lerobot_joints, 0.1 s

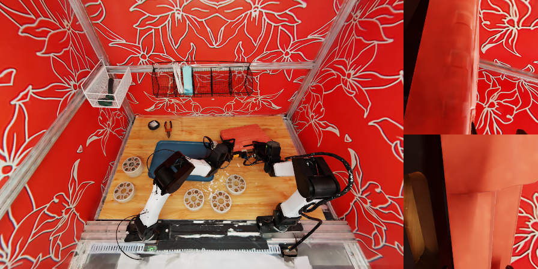R joints 1 92 27 38 -9 -94, 402 -277 76, 89 15 -44, 43 6 90, 43. L joints -52 128 73 40 -12 -102, 397 -145 97, 75 -62 -25, 30 -2 95, 69. Camera -143 45 865, 64 -2 -77, -5 -100 -2
{"right_j1.pos": 0.7, "right_j2.pos": 92.1, "right_j3.pos": 27.2, "right_j4.pos": 38.4, "right_j5.pos": -9.0, "right_j6.pos": -93.5, "right_grip.pos": 47, "left_j1.pos": -52.2, "left_j2.pos": 127.7, "left_j3.pos": 72.6, "left_j4.pos": 40.1, "left_j5.pos": -12.0, "left_j6.pos": -102.4, "left_grip.pos": 77}

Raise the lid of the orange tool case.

{"right_j1.pos": 1.0, "right_j2.pos": 88.8, "right_j3.pos": 31.2, "right_j4.pos": 32.5, "right_j5.pos": -8.5, "right_j6.pos": -93.6, "right_grip.pos": 49, "left_j1.pos": -53.2, "left_j2.pos": 126.3, "left_j3.pos": 67.0, "left_j4.pos": 44.5, "left_j5.pos": -13.2, "left_j6.pos": -102.7, "left_grip.pos": 77}
